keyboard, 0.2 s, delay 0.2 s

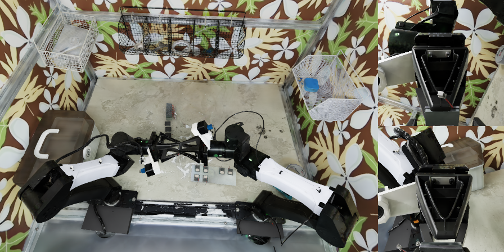R -10 647 308, -98 15 10, 14 27 95, 28. L -29 653 313, 98 -17 -9, 14 95 -28, 43. Camera 926, 1 85 52, 100 -2 0

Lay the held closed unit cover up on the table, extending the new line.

R> d10 r6 w24 k7 e5 l4 x13 L> d2 r1 s5 e1
